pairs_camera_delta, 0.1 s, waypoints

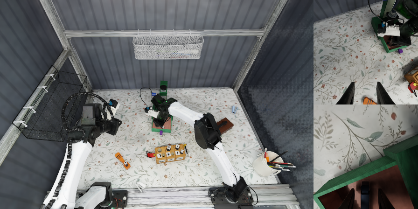R 9 124 997, -24 52 82, 49 -67 56, 36. L -198 86 755, 28 -6 96, 92 30 -26, 31. Camera 880, -1 -63 -77

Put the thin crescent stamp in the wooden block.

R: position x=-4 y=+3 z=+2 rotation rx=+0.8 ry=-0.2 rz=-0.4 grip=-1 | L: position x=+1 y=+0 z=+0 rotation rx=+0.0 ry=+0.0 rz=+0.1 grip=+1
